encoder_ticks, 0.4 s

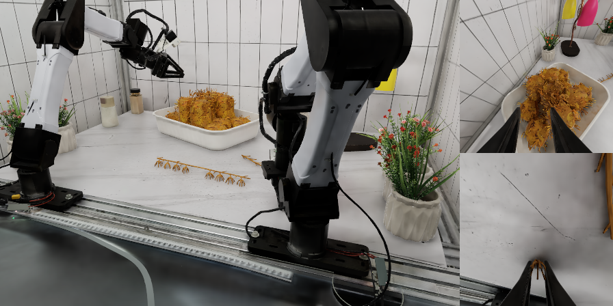R joints 26 66 28 -52 0 1, 133 -241 15, 1 0 -100, 43 -90 0, 17. L joints 4 120 104 -27 50 43, 543 211 208, 50 -74 -45, -86 -50 -12, 42. Camera -503 -342 385, 87 31 -37, 34 -94 -1
2340,2797,2369,1462,2042,2056,17,2099,3415,3232,1739,2617,2542,42

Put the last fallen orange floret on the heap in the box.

2353,2709,2382,1460,2044,2059,0,2099,3415,3232,1739,2617,2542,42
